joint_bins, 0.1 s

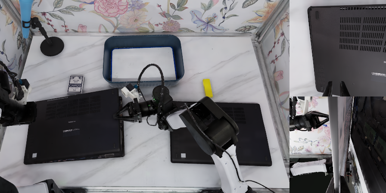R joints 37 132 61 67 -68 87, 281 101 102, -26 96 -3, 1 -3 -100, 5. L joints 20 83 67 -67 2 15, 256 394 142, 14 1 -99, 10 -100 0, 12. Camera 1 -5 862, 43 0 -90, 1 -100 0

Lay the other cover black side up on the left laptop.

128 123 131 101 131 112 6 120 130 128 126 127 125 28
